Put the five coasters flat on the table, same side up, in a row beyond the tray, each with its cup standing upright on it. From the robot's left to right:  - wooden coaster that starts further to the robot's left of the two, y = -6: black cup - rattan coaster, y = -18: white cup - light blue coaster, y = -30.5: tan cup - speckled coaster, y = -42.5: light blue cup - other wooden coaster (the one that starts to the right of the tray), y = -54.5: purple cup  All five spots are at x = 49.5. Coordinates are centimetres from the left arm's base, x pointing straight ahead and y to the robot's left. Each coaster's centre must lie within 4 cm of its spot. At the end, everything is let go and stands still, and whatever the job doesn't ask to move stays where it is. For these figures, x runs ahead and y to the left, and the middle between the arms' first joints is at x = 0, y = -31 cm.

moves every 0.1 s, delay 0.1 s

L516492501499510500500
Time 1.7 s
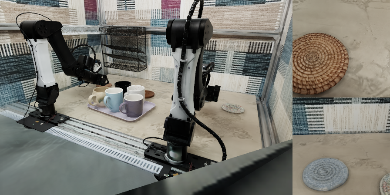C522 R568569447548512587587501451094 L429585524532547582593501463093

L532485501499521501500
L552476500498534502500
L566468498499543503500
L572471491498549506500
L573480483496553509500
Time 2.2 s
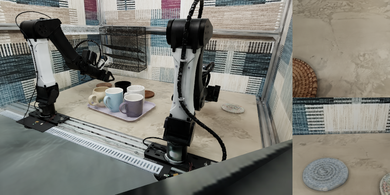C522 R568569447548512587587501451094 L445575527556548567576503435093

L573490476495555512500
L571494472494555513500
L568494468496555514500
L565494465497554514500
L560498460497554515500
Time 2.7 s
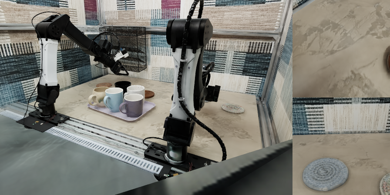C522 R568569447548512587587501451094 L474568525577559523521511403093

L554503456496554516500
L539520449492550518500
L525534442488546520500
L504533447486532517500
L492522459487520512500
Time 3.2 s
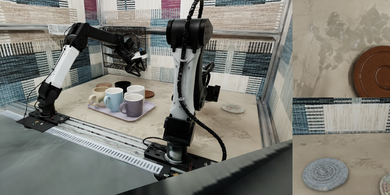C522 R568569447548512587587501451094 L495574516565574482463509407093

L486507471490510506500
L492495482494506501500
L497492489495504499500
L498492490495503499500
L500492493496502498500
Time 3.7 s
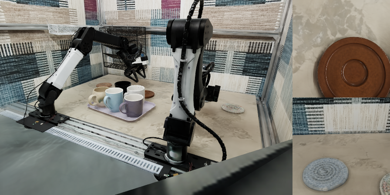C522 R568569447548512587587501451094 L492576509558577471455501411093

L500497495497501499500
L500500497
hold
hold
hold
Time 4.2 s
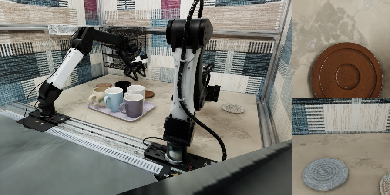C522 R568569447548512587587501451094 L492575508558575469454499411093

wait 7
R504502509494491503500 L512507494501499502500
R508504517488483505500 L524513486502499503500
R513504529480472507500 L535519480502499505500
R511505537475463508500 L543524473503500507500
R504515538468456508500 L545527473504499508500
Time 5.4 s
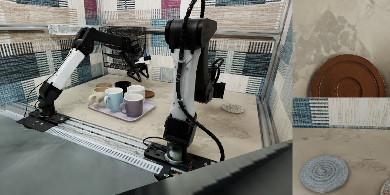C522 R577566455534524591594498466094 L501578502556576468452498412093

R497528535463453508500 L544526478505497508500
R492541528458453508500 L531526488505495506500
R490542522457453506500 L520528497505495504500
R490537517458453502500 L507531503504495503500
R493532515459453498500 L502536505503496503500
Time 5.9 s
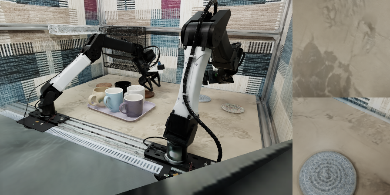C522 R586570474493559580599492515094 L514587493553580470452499412093

R491528511461454496500 L498536505502497503500
R489527506462456495500 L499532505502497503500
R480525493469466498500 L499525505502498502500
R474522479474477502500 L499521504503498502500
R471519468479486506500 L497520504502498502500
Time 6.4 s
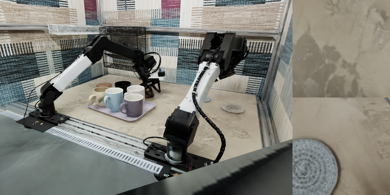C522 R592575486476581554583489554094 L514596494552580471453499412093

R476513468484493507500 L496521502502498503500
R484506479490496506500 L496518503502498503500
R488503486494498504500 L496515502502498503500
R490502489495498504500 L496512502502498503500
R492502491496499504500 L495511502501498503500
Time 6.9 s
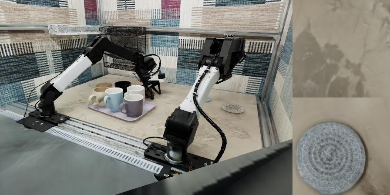C522 R588578480470585544580497560094 L515598494553580471453500412093

R493500494497499503500 L494511502501498503500
R496499497 L494511501501498504500
R498498500 L494511500500498504500
L493511500501498505500
L492510501501498505500
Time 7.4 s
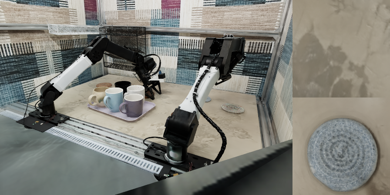C522 R586577478468585541580501560094 L515598494554579472453500412093

R500501502 L492511500501499505500
R500502501 L492510501501499505500
R500502501 L492510501501499505500
R500502501 L492510501501499505500
R500502501 L492510501501499505500
R500502501 L493510500500499504500
L492510500500499505500
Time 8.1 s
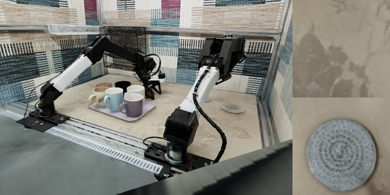C522 R586577478468585541580501560094 L515598494554579472454500411093

L493510500500499505500
L493510499500499505500
L493510500500499505500
R500512499495500497500 L493503500500499505500
R501525498490500493500 L493496500500499505500
R502538496484500487500 L485497504502499509500
R503547495479501483500 L478497508505499512500
R505543493477502482500 L473497515505498513500
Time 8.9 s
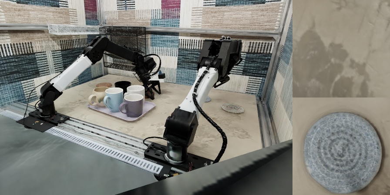C522 R585585479474591532578501562094 L514598495552582474455500411093

R508537491477503482500 L469497521505496513500
R511526491484503486500 L465497529504494512500
R511515489490504490500 L464497535504491511500
R510510489494503494500 L462497538503490511500
R508510491496503495500 L461497538503489511500
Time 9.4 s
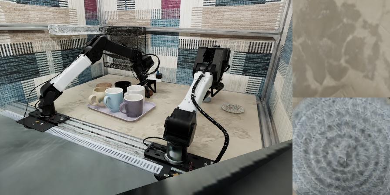C522 R584598478484598515578503562094 L506598503545587480459500409093

R509504495499502495500 L461497535503489511500
R508505496499502496500 L463497532503489511500
R508505495498502496500 L462497529503489512500
R507504495497502496500 L459497529503488514500
R506504493497502497500 L455497528503488516500
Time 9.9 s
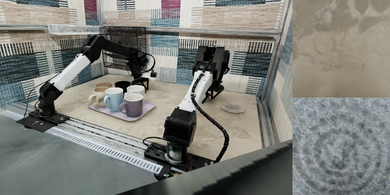C522 R585599479486598516578501562094 L495599514537592489470500405093

R505504492496502497500 L453497526503488517500
R505504492496502497500 L452497522503488517500
R505503492496502498500 L453497518502488517500
R505503492496502498500 L451496514501488516500
R504503492496502498500 L448496512501488516500
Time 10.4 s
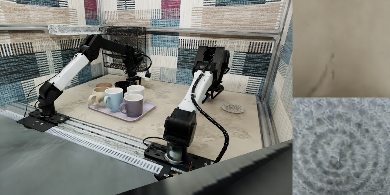C522 R585599479486598517578500562094 L482599522522597496482500402093

R504503492496502498500 L446495507500488513500
R503503493497502498500 L447494503500488510500
R503503493497501499500 L449494498499488507500
R500500500500500500500 L500500500500500500500
R500500500500500500500 L500500500500500500500
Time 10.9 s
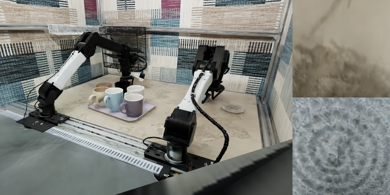C522 R585599478487598516580500560094 L467599523510599499492499400093

L520500507501502497500
L520500502500502497500
L521499501500502496500
L519499501500502496500
L516499500500501495500
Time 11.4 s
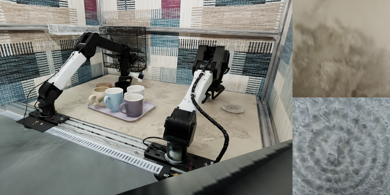C522 R585599478488598516580500560094 L469599525508600500492500400093

L516499500500501495500
L516499500500501495500
L516499500500501495500
L515499500500501495500
L513500500500501495500
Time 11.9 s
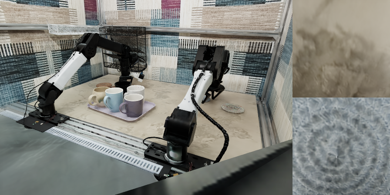C522 R585599478488598516580500560094 L471599525509600500491501400093

L509500500499500496500
L506500500499500497500
L503500501
hold
hold
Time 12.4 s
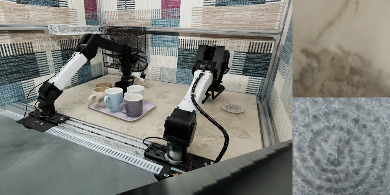C522 R585599478488598516580500560094 L473599525513599499491500400093

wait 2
R501496500 L500480501501497495500
R502492499500499499500 L500460502502494489500
R502491497499499499500 L499456503502491482500
R501491497499499500500 L496453504503488477500
R501493500 L495453509505485472500
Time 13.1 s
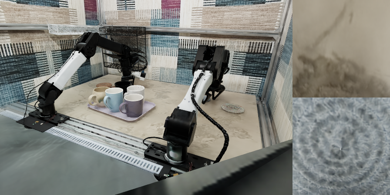C522 R586599476489599512579501562094 L474598522522598497496498400093

R501495504 L497455516507482468500
R500498505503501501500 L501463518508481466500
R500500506503502502500 L504469519510480465500
R499499507503502502500 L506480519510484470500
R499497507504502502500 L507487520510487474500
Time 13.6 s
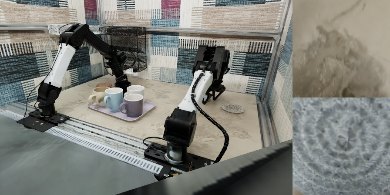C522 R586599475490599510578502562094 L469598522549587505519495402093

R499497507504502502500 L509486521510491481500
R499497507504502502500 L505491515507494488500
R499497507504502502500 L500493509504496494500
R499497507504502502500 L498496506503497496500
R499497507504502502500 L496496505502498497500
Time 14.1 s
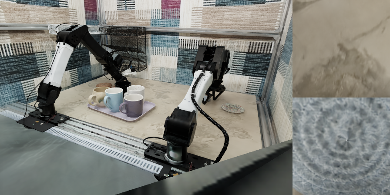C522 R586599475490599511578501562094 L473598526561578515525499403093

R499497506503501502500 L496495504502499498500
R498497505 L495495503
R499497504 L494495502
R499498503 L494495502
L494495502
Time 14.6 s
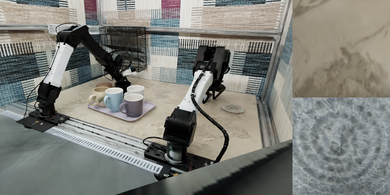C522 R586598477489598514579500561094 L473598527562577516525499403093

L494495502
L494496502
L494496501
L495496501
L496496500
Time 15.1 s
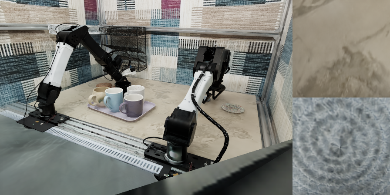C522 R586599477488598514579501561094 L473598527563576516525499403093

L497496500
L498496500
L500496500
L501496501
L502496501
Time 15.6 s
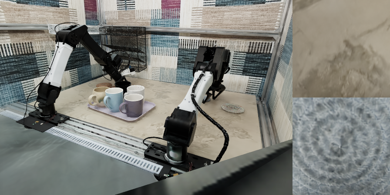C522 R586599477488598513579501561094 L471598527561577516526499404093

L503496501
L503496502
L503496502
L503496502
L503497502
R494500506502500501500 L503496502
R488499513504501502500 L503495502
R481500515503501501500 L496495500500500504500
R474500516500501500500 L489496498498500510500
R467500515498500498500 L481497496496500516500
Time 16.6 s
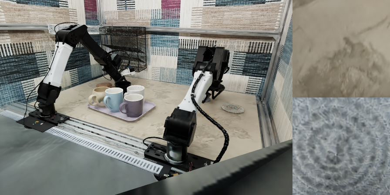C522 R584599479488598515580501560094 L470598526559580515527498404093

R466498513496500497500 L476497496496500521500
R468498510495500496500 L468500495494497523500
R472499506495501496500 L461502494492493525500
R474499504495502496500 L456504492491490525500
R475499504496502496500 L454505490490488524500
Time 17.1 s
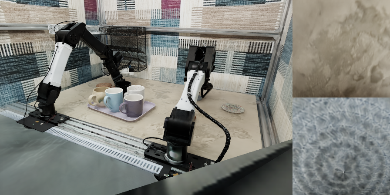C522 R570599485490599511579501562094 L461596526537592513531500405093

R474499504496502496500 L452505488489486523500
R473499504496502497500 L451505487489484523500
R472499504497502497500 L452504483488483522500
R471499504497502498500 L454503480488482522500
R471499505498501498500 L459503478488484519500
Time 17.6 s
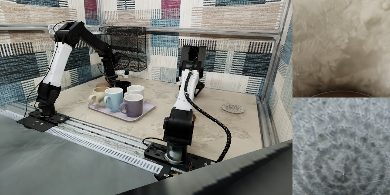C522 R560599488493599508579500561094 L446597522512599506546500411094

R471499505 L463502478489485518500
R472499504 L473501484492489513500
R472499504 L482500489494492509500
R473499505 L488499494496495505500
R471499505500502500500 L491499496497497504500
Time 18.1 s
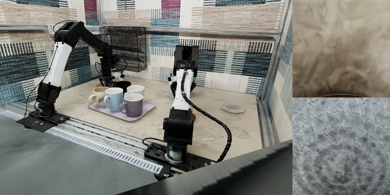C522 R549599491494600507579500561094 L439598518500600500555500417094

R471499506 L493499498498497503500
R471500507501501500500 L493499498498498503500
R471500508502501501500 L495500498498498502500
R470500509 L496501499
R470500509503501501500 L498502499
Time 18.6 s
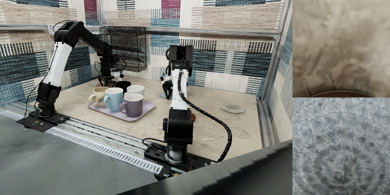C522 R538599493494600507579501561094 L437597517498600498557500418094

R470500509503501502500 L499502499
R469500510504501502500 L500502499
R469500510504501503500 L500502500
R468500510504501503500 L500502500
R466500510504501504500 L500502500
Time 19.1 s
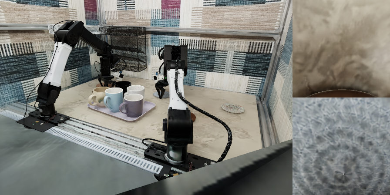C522 R528599496492599510579500561094 L437597517498600498557500418094

R467501509504501504500 L500502500
R468501509504501504500 L500502500
R479501507503501503500 L500502500
R487501505502501502500 L500502500
R493501503 L500502500
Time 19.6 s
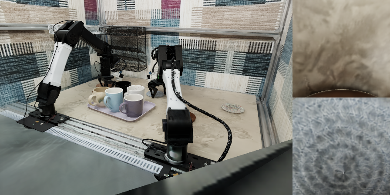C522 R518599498489599513579501561094 L437597517498600498557500418094

R496501503 L500502500
R496501503
R496501503 L500502500
R496501503
R497501502
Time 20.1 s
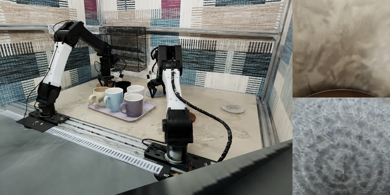C522 R518599498489598514580501560094 L437597517498600498557500418094

R497501501
R498502500
R499502499
R500502499
R501502498
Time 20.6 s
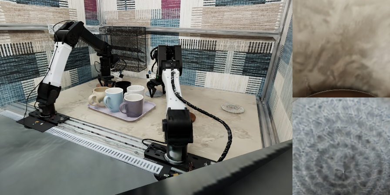C522 R517599499489598515580500560094 L437597517497600498557500418094

R501502498
R501501498
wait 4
L516485516503500499500
L533468533505500497500
L526450529505502498500
